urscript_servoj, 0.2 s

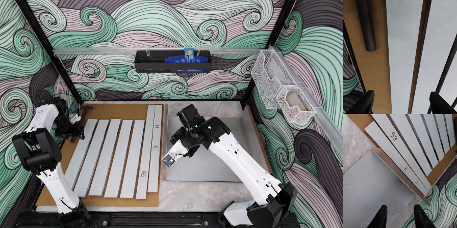R joints 36 79 85 -69 -13 -101, 232 -86 265, 24 45 -86, 57 66 50, 38. L joints 20 119 104 -75 0 21, 375 440 112, -1 -1 -100, -2 -100 1, 79. Camera -127 -75 895, 65 1 -76, 0 -100 -1
servoj([0.6293, 1.3838, 1.4881, -1.2026, -0.2294, -1.7708]) # right
rq_move(152) # right
servoj([0.3480, 2.0748, 1.8138, -1.3157, 0.0002, 0.3706]) # left
rq_move(39) # left

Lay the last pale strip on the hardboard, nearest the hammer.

servoj([0.3456, 2.0510, 1.8438, -1.3546, -0.0033, 0.3685]) # left
rq_move(38) # left
